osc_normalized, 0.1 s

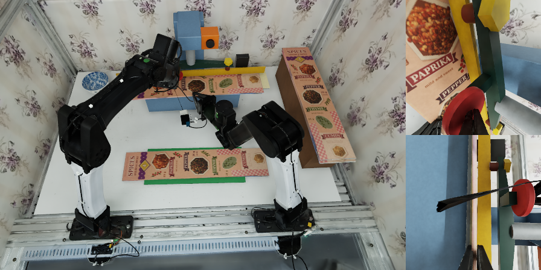R 456 -20 144, 83 55 -2, 3 0 100, 4. L 490 52 227, 68 -17 -71, 69 -16 70, 0. Camera -145 -25 840, 52 -2 -86, -4 -100 0

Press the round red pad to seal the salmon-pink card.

[0.000, -0.002, 0.001, 0.000, 0.000, 0.000, 1.00, -0.045, 0.063, 0.122, -0.012, 0.005, 0.032, 1.00]
